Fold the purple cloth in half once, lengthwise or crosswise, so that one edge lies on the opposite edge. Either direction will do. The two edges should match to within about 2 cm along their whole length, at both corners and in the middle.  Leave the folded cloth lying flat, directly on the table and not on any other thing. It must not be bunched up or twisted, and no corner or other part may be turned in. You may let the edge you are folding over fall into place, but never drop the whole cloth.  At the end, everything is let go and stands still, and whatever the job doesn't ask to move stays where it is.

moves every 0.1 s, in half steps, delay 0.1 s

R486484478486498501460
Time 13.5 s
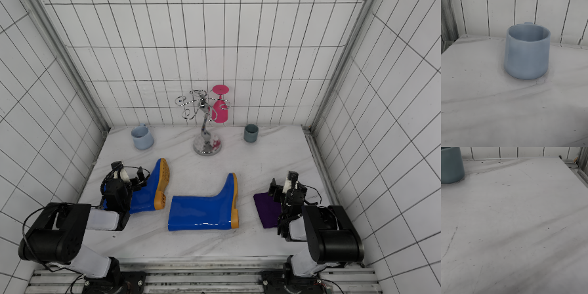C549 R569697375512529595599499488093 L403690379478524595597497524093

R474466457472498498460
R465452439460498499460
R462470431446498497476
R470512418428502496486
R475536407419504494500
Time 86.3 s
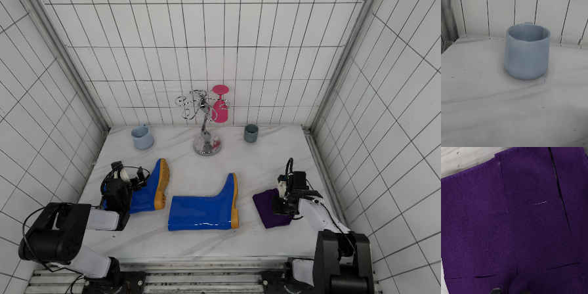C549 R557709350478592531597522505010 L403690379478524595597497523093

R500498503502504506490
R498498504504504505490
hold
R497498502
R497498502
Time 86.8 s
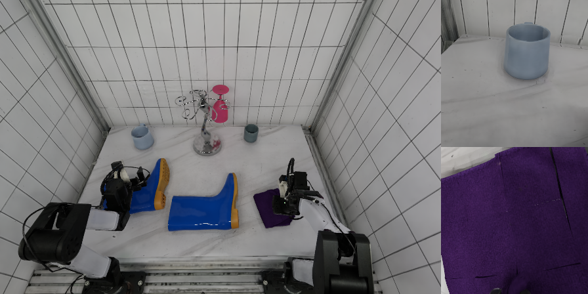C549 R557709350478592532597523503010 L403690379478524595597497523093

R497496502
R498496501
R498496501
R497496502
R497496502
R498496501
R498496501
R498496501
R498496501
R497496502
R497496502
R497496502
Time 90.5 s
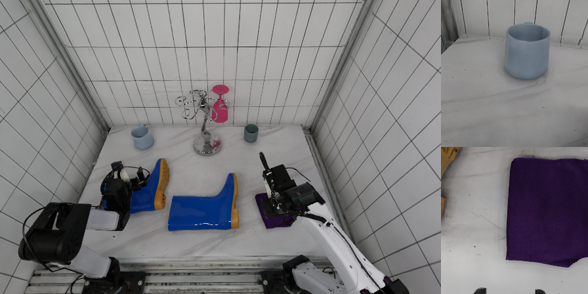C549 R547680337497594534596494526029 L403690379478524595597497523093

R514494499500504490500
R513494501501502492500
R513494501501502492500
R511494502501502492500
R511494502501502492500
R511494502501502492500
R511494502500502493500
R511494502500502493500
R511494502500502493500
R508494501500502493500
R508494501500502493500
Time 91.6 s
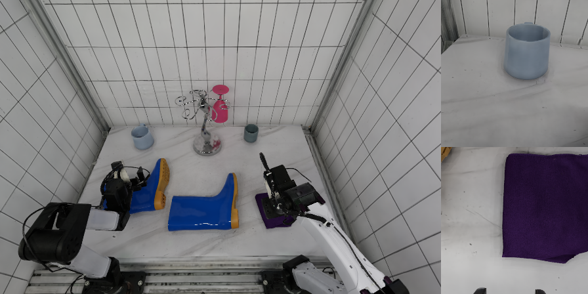C549 R547680337498594534596493525029 L403690379478524595597497523093

R507492503501500494500
R508492504501502494500
R506492505
R505492504
R505492504
R506492505
R506492505
R506492505
R505492504
R501520514503500488505
R496548525506502481505
R493574535507502475500
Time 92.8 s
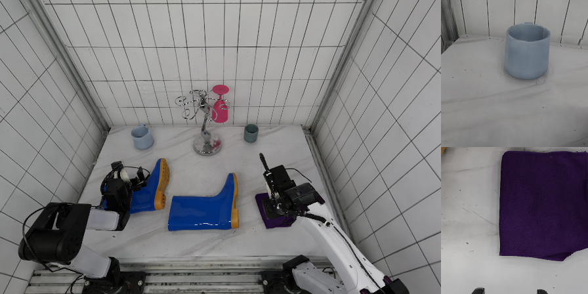C549 R548681337500594534596491525032 L403690379478524595597497523093

R493584537508504474500
R492578547514504475500
R490566551518504477500
R493544545517504483500
R494536539515504484500
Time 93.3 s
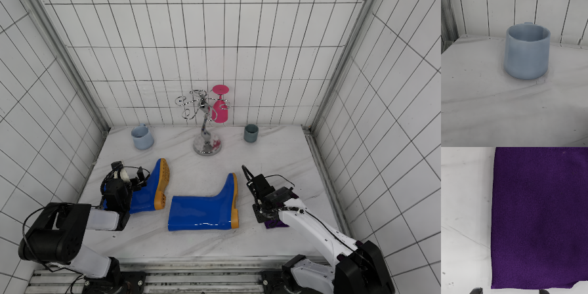C549 R545699342515593534593476526033 L403690379478524595597497523093

R496530535514504485500
R497534527511504485500
R501532522509502486500
R501526519508502487500
R502520516509502489500
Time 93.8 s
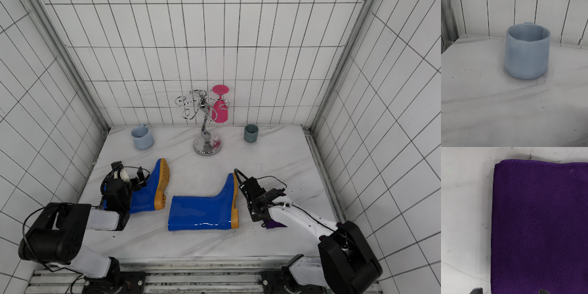C549 R544705346520591537592470524033 L403690379478524595597497523093

R502518513506502488500
R503518510506502488500
R504520509505502489500
R504520509505500489500
R506514505505500489500
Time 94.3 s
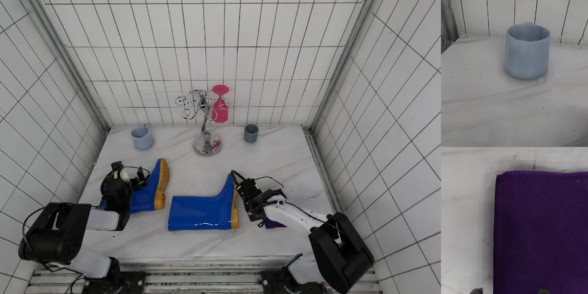C549 R543708348522589539592467523033 L403690379478524595597497523093

R505508504503500490500
R507504503503500490500
R508504501501500492500
R507504500501500492500
R507504500501500492500
R507504500501500492500
R507506500501500492500
R507504500501500492500
R509504499500500490500
R509506499500500490500
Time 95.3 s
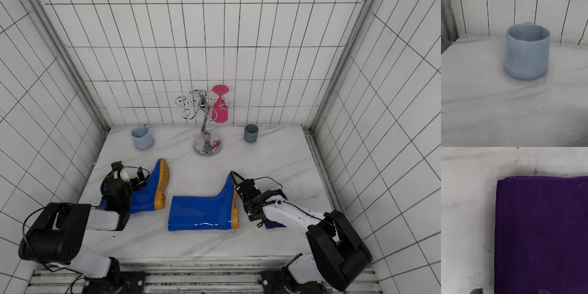C549 R543709348523589540592466522033 L403690379478524595597497523093

R509506499500500490500
R509504499501500492500
R509504499501500492500
R509504499501500492500
R509504499501500492500
R509504499501500492500
R509504499501500492500
R506504498500500493500
R504502499
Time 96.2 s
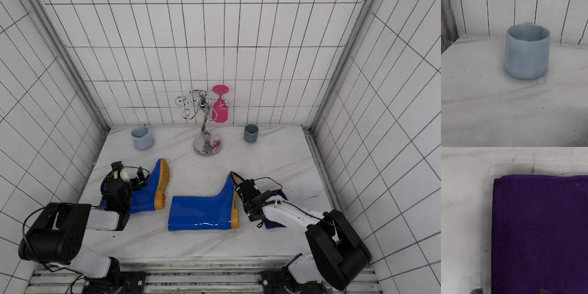C549 R544709348525588540591465522033 L403690379478524595597497523093

hold
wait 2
R500506497
R498512494
R498512494
R499514496
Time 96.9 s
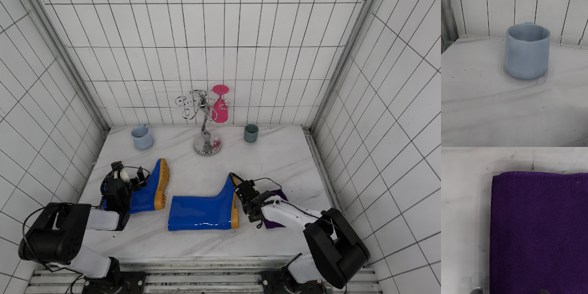C549 R544711348526588540590463523033 L403690379478524595597497523093

R500514500
R498518501
R498520501
R498520501
R497518502
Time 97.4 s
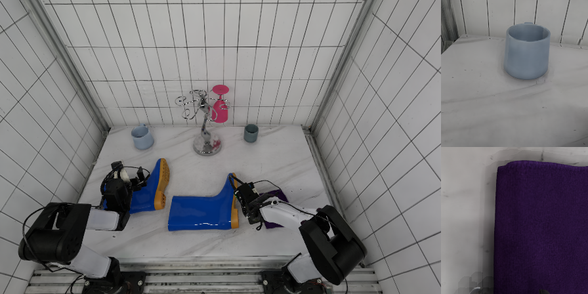C549 R544714347527588539590463523033 L403690379478524595597497523093

R497518502
R497518502
R500500500
R500500500500500500500
hold
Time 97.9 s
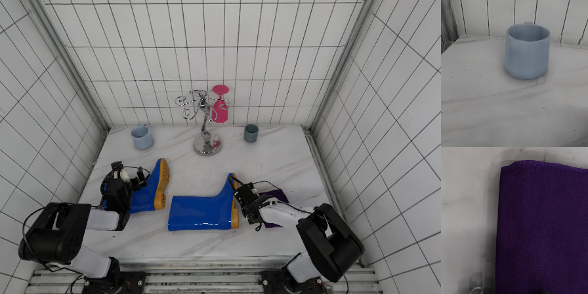C549 R544715348527587541590462522033 L403690379478524595597497523093

hold
R498492494
R497484490496500501500
R497484492
R496484495
R494486502
R492486503
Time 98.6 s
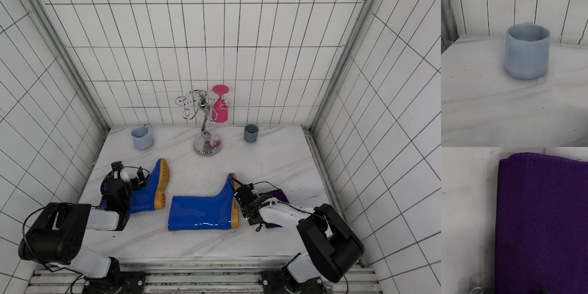C549 R544715347528587540589461522033 L403690379478524595597497523093

R491486504
R491486504
R489486505
R489486505502500506500
R490486507502500506500
R490486507
R490486507502500506500
R490486507502500506500
R489486505502500506500
R489488505
R492492503
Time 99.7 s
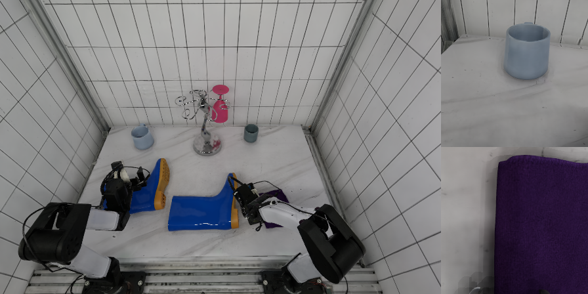C549 R544713347528587540590462522033 L403690379478524595597497523093

R496496501
R496496501
R496496501
R496496501
R494496502
R494496502
R496496501
R494496502
R494496502
R494496502
R494496502
R494496502
R496496501
R498498501
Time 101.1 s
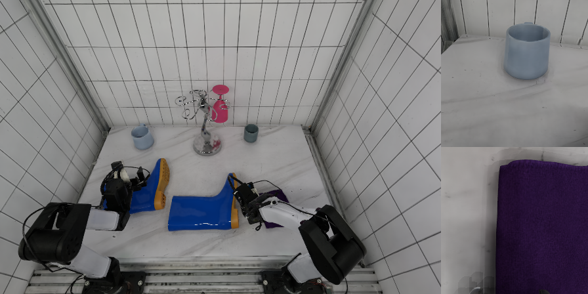C549 R544713347527588540590463522033 L403690379478524595597497523093

hold
hold
hold
R500500500500500500466
R500500500500500500466
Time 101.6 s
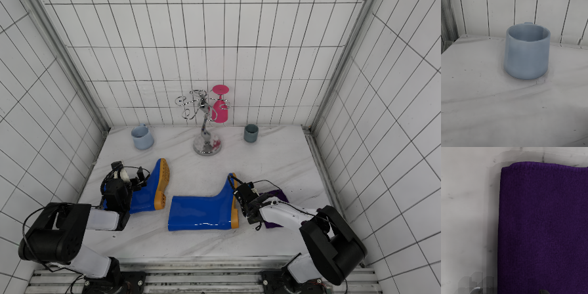C549 R543713347526588540590463522012 L403690379478524595597497523093

R500500500500500500488
R500500500500500500492
R500500500500500500492
R500500500500500500492
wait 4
R515474504497500512492
R533448508494500526492
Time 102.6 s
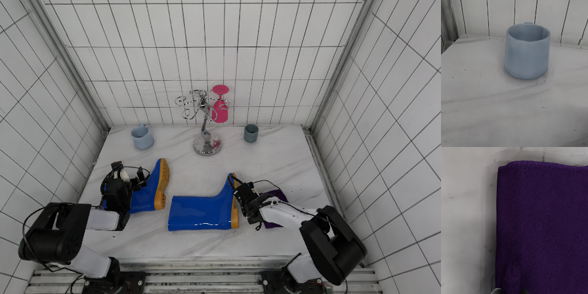C549 R543712347525588539591464522008 L403690379478524595597497523093

R543432511491498539492
R542434507487494544492
R538456502482486547492
R539472496479482550492
R539490499482478553492
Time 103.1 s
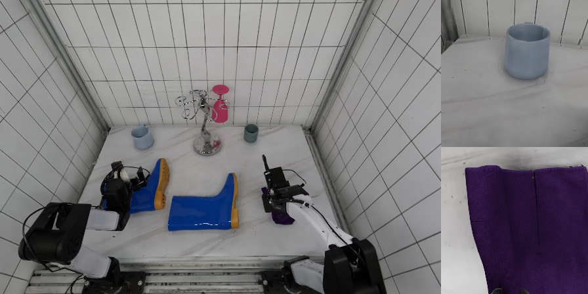C549 R556699351506593537598488514008 L403690379478524595597497523093

R533498501485476555492
R521514505487474557492
R511524505488474558492
R501520504492476560492
R498512504495480561492
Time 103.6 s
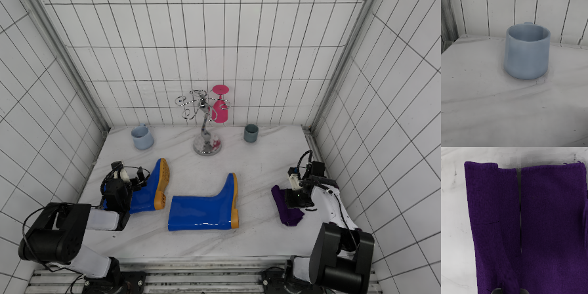C549 R568701352476593527597521514008 L403690379478524595597497523093

R499496506497484561492
R499488506496486562492
R502486503495486561492
R502488499495488561492
R499494496495490558492
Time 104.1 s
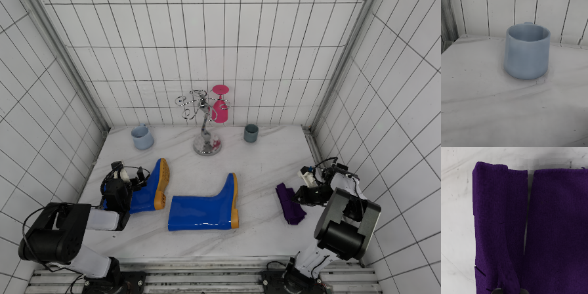C549 R575701356447582522585551515008 L403690379478524595597497523093

R497496492494492554492
R489496491496494542492
R489496491499494530492
R489498491500496520492
R493502493499498516492
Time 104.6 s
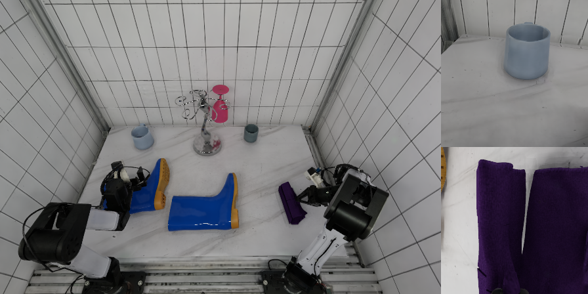C549 R578702356432571518573566516008 L403690379478524595597497523093

R494506495498498514492
R494510495498500511492
R495514496497500510492
R494514495499500508492
R494512495499500508492
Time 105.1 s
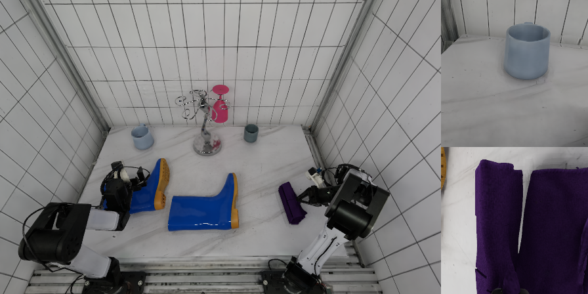C549 R579703357431570518572567517008 L403690379478524595597497523093

R494512495497500510492
R493510493497500510492
R493510493497500510492
R493510493497500510492
R493510493497500510492
R493510493497500510492
R493510493497500510492
R493510493497500510492
R491506494499500508492
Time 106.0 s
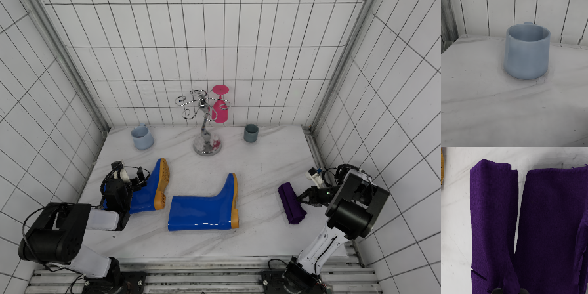C549 R579704357431570518572567517008 L403690379478524595597497523093

R491502494499500508492
R491498494499500506492
R491498494499500506492
R491498494
R491498494499500506492
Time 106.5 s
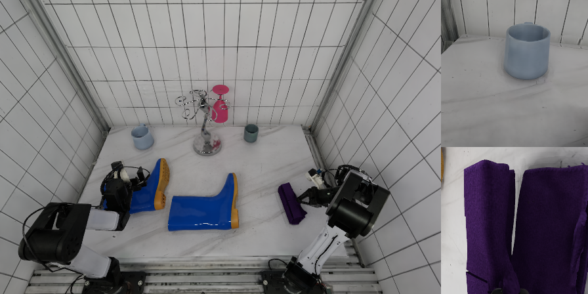C549 R579705357430569518571568518008 L403690379478524595597497523093

R491498494497502507492
R491498494497502507492
R491498494497502507492
R491498494496500505492
R491498494496500505492
R491498494496500505492
R491498494496500505492
R491498494496500505492
R491498494
R492498496
R495500496
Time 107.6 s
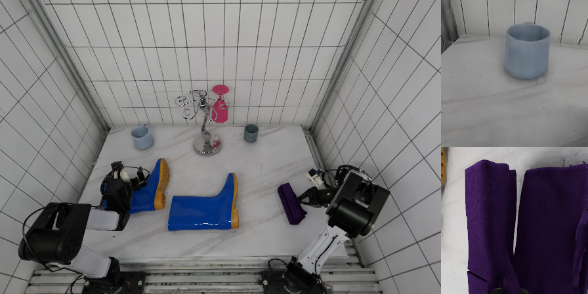C549 R579704356429568518570569517008 L403690379478524595597497523093

R496500498
R496500498
R496500498
R502504499502502496492
R507508500503502490492
R511512502503500488492
R520510508506500481492
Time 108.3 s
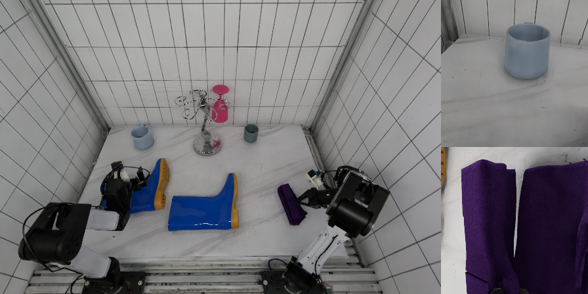C549 R579706356429568517570569517008 L403690379478524595597497523093

R526508508505500476492
R527508507506500474492
R524504505505502476492
R521500505506502481492
R518500504504502485492
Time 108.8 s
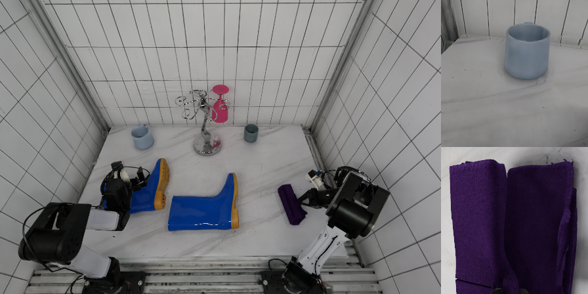C549 R581707356434572519575564518008 L403690379478524595597497523093

R515500504502500486492
R515498504503500488492
R515498504503500488492
R515498504503500488492
R512498503503500488492
R512498503503500488492
R515498504503500488492
R515498504503500488492
R515498504503500488492
R512498503503500488492
R512498503503500488492
R512498503503500488492
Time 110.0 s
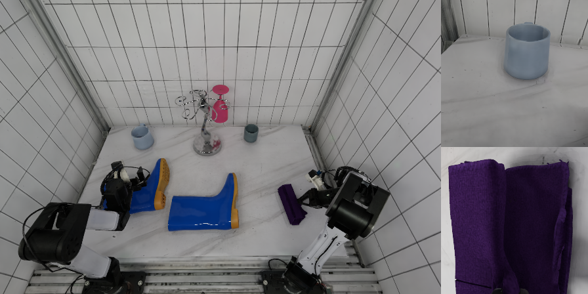C549 R581707356435573519576563518008 L403690379478524595597497523093

R510498503503500490492
R510498503503500490492
R510498503503500490492
R510498503503500490492
R510498503501500492492
R508498501501500492492
R510498503501500492492
R510498503501500492492
R510498503501502492492
R510498503501502492492
R511498502503500493492
R515498504504500485492
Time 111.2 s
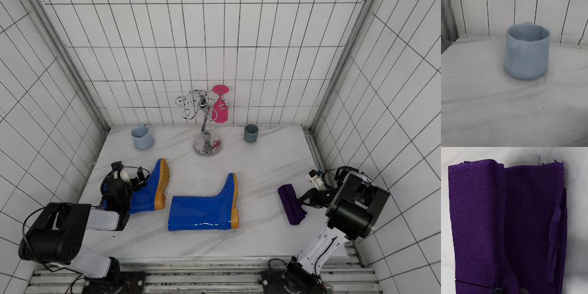C549 R582707356435574519576562517008 L403690379478524595597497523093

R521496505506500478492
R521496505508500477492
R524496505506500478492
R525500507505500479492
R521500505503500483492
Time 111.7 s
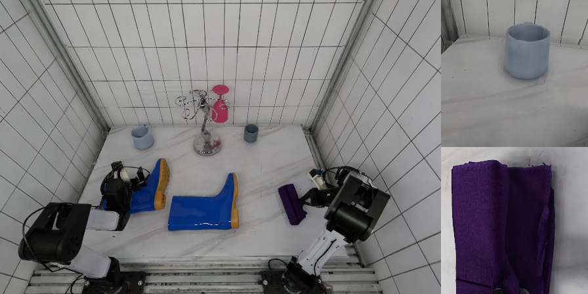C549 R584707357441578521581556519008 L403690379478524595597497523093

R516498505503502488492
R511494505503502490492
R511494505504502492492
R508492504504502492492
R508492504504502492492
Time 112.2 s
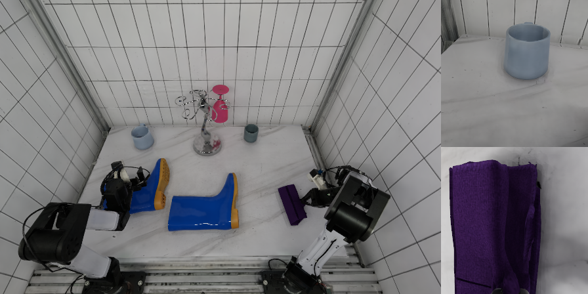C549 R585708357443580521582553519008 L403690379478524595597497523093

R508492504504502492492
R508494504503502493492
R507494503503502493492
R507494503503502493492
R507494503503502493492
R507494503503500493492
R507496503503500493492
R507496503503500493492
R505496504
R505496504
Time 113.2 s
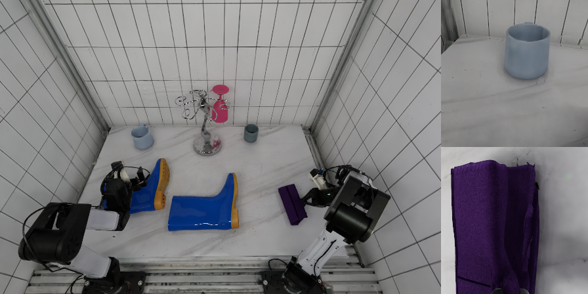C549 R586707357444580521583552519008 L403690379478524595597497523093

R505496504
R505496504
R505496504
R504496502
hold
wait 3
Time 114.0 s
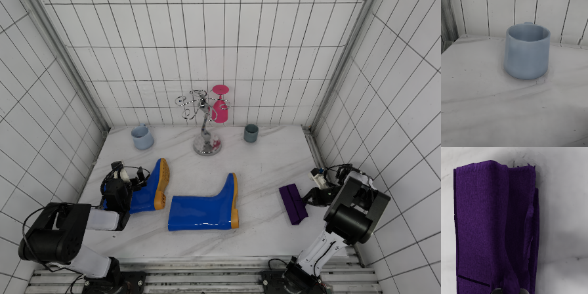C549 R586707357446581522584550520008 L403690379478524595597497523093

R512498503502500489514
R525494507505500476511
R531478509507500475508
R531464509505500479500
R520434498502500489500
R512404489500500493500
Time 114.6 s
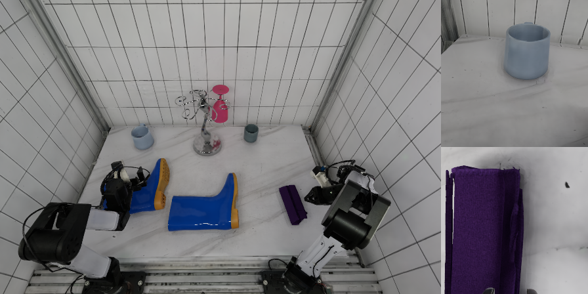C549 R590703358456586524589540521019 L403690379478524595597497523093

R490396473502500489500
R470402458501500484500
R457418447500500483500
R451430446497500482500
R466464460493502490500
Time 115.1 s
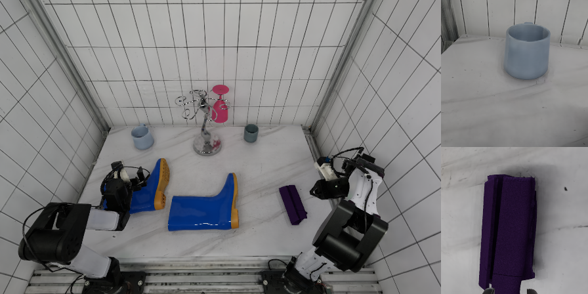C549 R586681353468590531594525525019 L403690379478524595597497523093

R484490475490504497500
R498510487488504501500
R500514493490502503500
R499512496492500503500
R499512498492500503500
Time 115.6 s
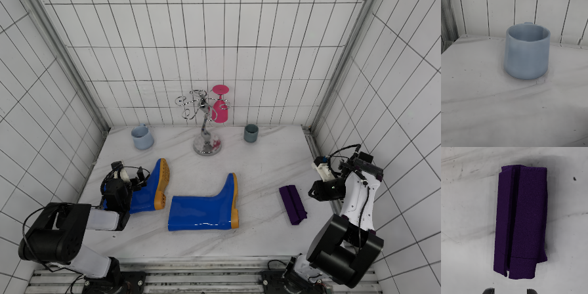C549 R585679350471591530595523523019 L403690379478524595597497523093

R499512498494500502500
R500512500495500504500
R498510501495500504500
R498510501
R498510501
R498510501
R498510501
R498510501
R498510501
R498506501
hold
